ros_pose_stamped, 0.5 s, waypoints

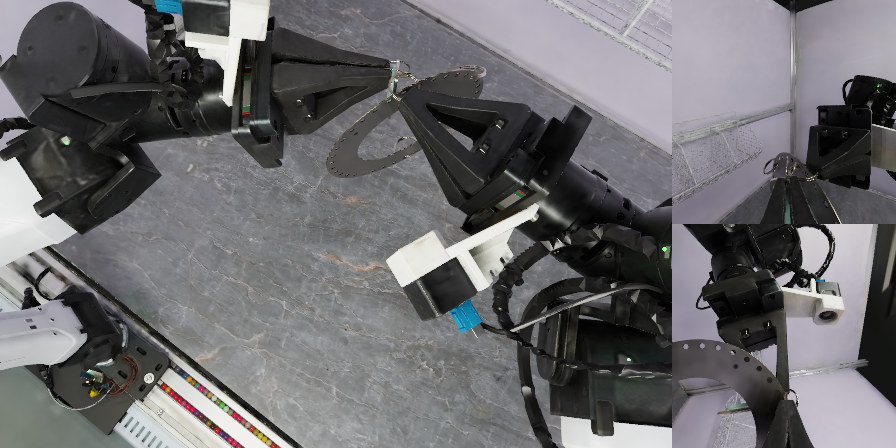R 337 58 465, -2 99 13, 10 -13 99, 2. L 341 102 461, 57 -79 23, -81 -59 -1, 2. Camera 169 7 769, 22 16 -96, 58 -81 0
right_pose: {position: {x: 0.3374, y: 0.0583, z: 0.4649}, orientation: {x: -0.027, y: -0.659, z: -0.750, w: 0.045}}
right_gripper: {position: 0.0017}
left_pose: {position: {x: 0.3413, y: 0.1016, z: 0.4614}, orientation: {x: 0.553, y: -0.284, z: 0.699, w: 0.353}}
left_gripper: {position: 0.0020}

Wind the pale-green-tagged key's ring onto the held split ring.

right_pose: {position: {x: 0.3390, y: 0.0602, z: 0.4578}, orientation: {x: -0.033, y: -0.664, z: -0.745, w: 0.056}}
right_gripper: {position: 0.0000}
left_pose: {position: {x: 0.3345, y: 0.1055, z: 0.4793}, orientation: {x: 0.525, y: -0.287, z: 0.723, w: 0.346}}
left_gripper: {position: 0.0000}
